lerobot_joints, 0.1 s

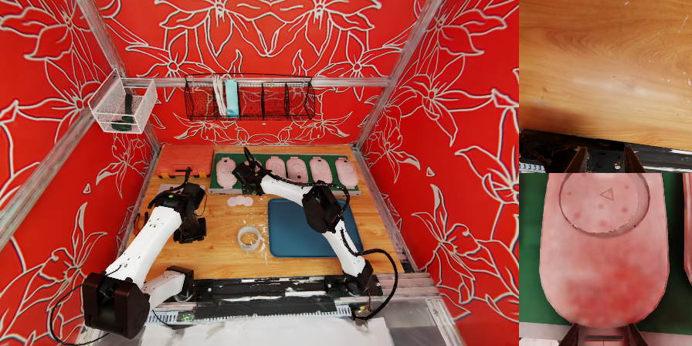R joints 48 135 111 -43 24 41, 415 54 52, 55 0 -83, 4 -100 3, 37. L joints -14 63 51 -79 0 -24, 146 265 119, 0 0 -100, 18 -98 0, 31. Camera -150 61 856, 63 -4 -78, -3 -100 2
{"right_j1.pos": 48.4, "right_j2.pos": 134.7, "right_j3.pos": 110.7, "right_j4.pos": -42.7, "right_j5.pos": 24.2, "right_j6.pos": 40.6, "right_grip.pos": 41, "left_j1.pos": -14.3, "left_j2.pos": 62.8, "left_j3.pos": 51.2, "left_j4.pos": -78.9, "left_j5.pos": 0.2, "left_j6.pos": -24.3, "left_grip.pos": 34}

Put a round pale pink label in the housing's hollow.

{"right_j1.pos": 48.4, "right_j2.pos": 135.9, "right_j3.pos": 110.5, "right_j4.pos": -38.9, "right_j5.pos": 25.3, "right_j6.pos": 41.2, "right_grip.pos": 27, "left_j1.pos": -14.3, "left_j2.pos": 62.8, "left_j3.pos": 51.2, "left_j4.pos": -78.9, "left_j5.pos": 0.2, "left_j6.pos": -24.3, "left_grip.pos": 33}
